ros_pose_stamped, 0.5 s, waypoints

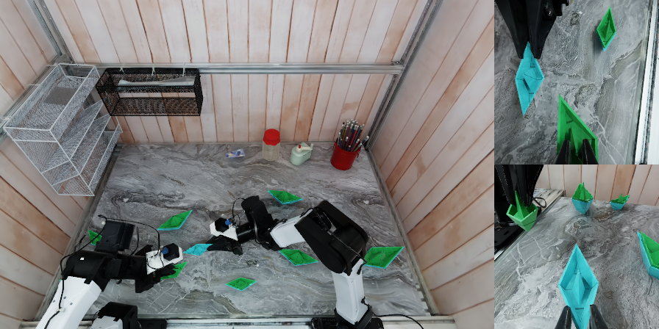R 227 89 80, -22 93 -28, 97 23 1, 17. L 132 188 132, 20 -62 -76, -96 -26 -4, 7. Camera -141 -28 901, 65 0 -76, -1 -100 -1
right_pose: {position: {x: 0.2268, y: 0.0889, z: 0.0804}, orientation: {x: -0.495, y: -0.629, z: -0.375, w: 0.468}}
right_gripper: {position: 0.0169}
left_pose: {position: {x: 0.1325, y: 0.1880, z: 0.1318}, orientation: {x: 0.741, y: -0.575, z: 0.286, w: 0.195}}
left_gripper: {position: 0.0068}

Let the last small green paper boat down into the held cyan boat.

right_pose: {position: {x: 0.1777, y: 0.0987, z: 0.0580}, orientation: {x: -0.413, y: -0.672, z: -0.323, w: 0.523}}
right_gripper: {position: 0.0146}
left_pose: {position: {x: 0.1529, y: 0.1600, z: 0.1201}, orientation: {x: 0.720, y: -0.589, z: 0.297, w: 0.216}}
left_gripper: {position: 0.0041}
